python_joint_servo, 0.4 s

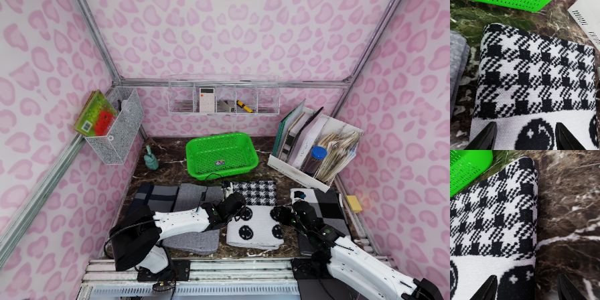R joints 32 40 12 -13 6 43, 215 -190 62, 68 31 -66, -5 -88 -46, 57. L joints -59 86 44 -6 -18 -59, 240 3 87, 59 -39 -71, -4 -89 46, 57. Camera -122 60 882, 65 0 -76, -1 -100 -1
right.servo_j([0.553, 0.701, 0.202, -0.228, 0.098, 0.753])
right.gripper.move(0.057)
left.servo_j([-1.034, 1.497, 0.767, -0.100, -0.320, -1.027])
left.gripper.move(0.057)

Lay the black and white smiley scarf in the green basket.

right.servo_j([0.582, 0.802, 0.111, -0.030, 0.124, 0.778])
right.gripper.move(0.056)
